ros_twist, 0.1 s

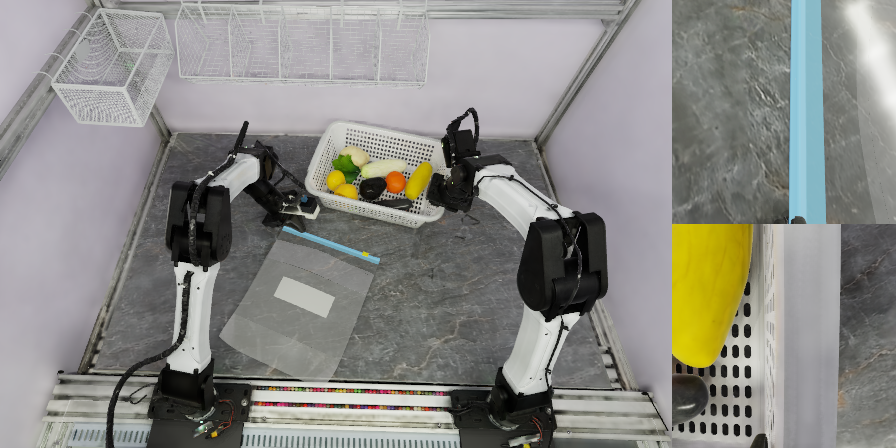R 460 -216 85, 39 4 -92, -25 -96 -15, 18. L 414 134 16, -21 -59 -78, -94 34 0, 3. Camera -87 29 845, 53 1 -85, 3 -100 0

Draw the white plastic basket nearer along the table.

right_twist: {linear: {x: -0.001, y: 0.002, z: -0.005}, angular: {x: -0.02, y: 0.02, z: 0.01}}
right_gripper: {position: 0.000}
left_twist: {linear: {x: 0.000, y: 0.000, z: 0.000}, angular: {x: -0.03, y: 0.00, z: -0.02}}
left_gripper: {position: 0.000}
